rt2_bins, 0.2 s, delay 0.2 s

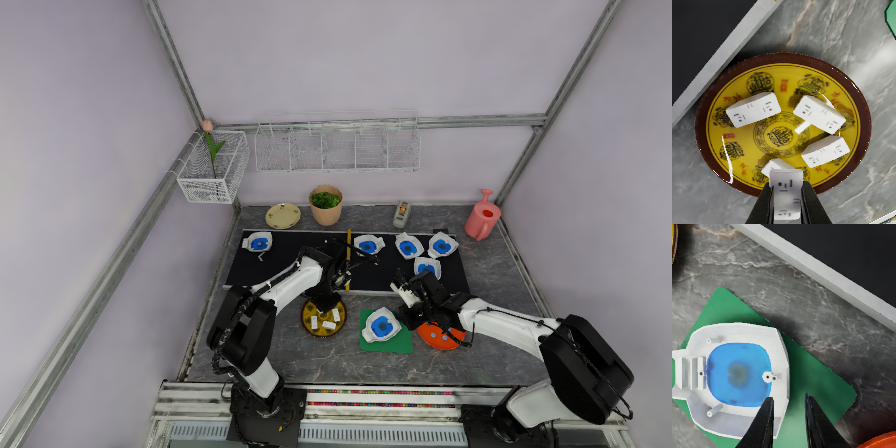R 254 -57 50, 23 45 -86, 61 -76 -23, 21. L 254 182 79, -1 1 -100, -68 -74 0, 17. Camera -100 89 894, 64 8 -76, 9 -100 -3

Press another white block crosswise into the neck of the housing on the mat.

0 128 128 128 129 128 128 198 128 128 128 128 128 128 255
